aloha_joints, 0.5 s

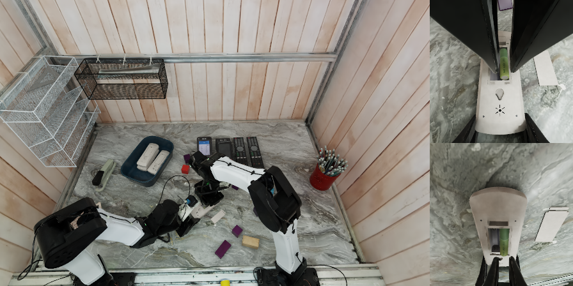R joints 41 113 83 -57 -12 92, 261 -31 47, -11 19 -98, -78 -63 -3, 12. L joints -51 95 24 32 0 0, 228 17 13, 48 -61 -63, -79 -61 0, 49. Camera -138 -68 891, 64 -1 -77, -2 -100 -1
[-0.893, 1.655, 0.420, 0.560, 0.001, -0.002, 0.52, 0.715, 1.976, 1.445, -0.993, -0.208, 1.610, 0.13]

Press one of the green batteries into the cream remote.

[-0.893, 1.655, 0.420, 0.560, 0.001, -0.001, 0.45, 0.715, 1.973, 1.447, -0.992, -0.208, 1.610, 0.00]
